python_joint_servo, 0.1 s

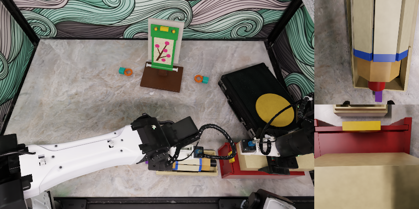R joints -21 67 49 -77 -14 -110, 153 -320 119, 1 25 -97, 100 -1 1, 82. L joints -66 104 78 -54 -5 27, 161 -32 93, 14 -13 -98, -99 3 -15, 37. Camera 11 -5 708, 47 -1 -88, 0 -100 1
right.servo_j([-0.359, 1.166, 0.857, -1.345, -0.245, -1.924])
right.gripper.move(0.082)
left.servo_j([-1.148, 1.817, 1.366, -0.935, -0.081, 0.471])
left.gripper.move(0.037)

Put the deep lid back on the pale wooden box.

right.gripper.move(0.042)
left.servo_j([-1.149, 1.778, 1.382, -0.977, -0.065, 0.475])
left.gripper.move(0.038)
